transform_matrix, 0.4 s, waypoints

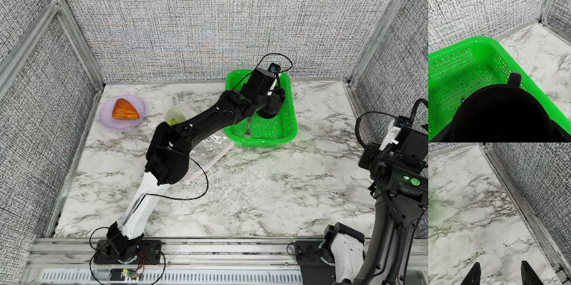R 214 -412 235, 70 -32 -64, -42 -91 0, 36. L 487 -154 186, 69 -48 -54, -57 -82 -1, 82. Camera -174 17 863, 56 3 -83, 1 -100 -3
right matrix: 0.585 -0.417 0.695 0.214 -0.270 -0.909 -0.318 -0.412 0.764 -0.002 -0.645 0.235; gripper: 0.036
left matrix: 0.433 -0.574 0.695 0.487 -0.317 -0.819 -0.478 -0.154 0.844 -0.013 -0.537 0.186; gripper: 0.082

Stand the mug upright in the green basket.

right matrix: 0.587 -0.416 0.694 0.214 -0.270 -0.909 -0.317 -0.412 0.763 -0.002 -0.646 0.235
left matrix: 0.429 -0.574 0.697 0.493 -0.308 -0.819 -0.485 -0.157 0.849 -0.007 -0.529 0.123; gripper: 0.071
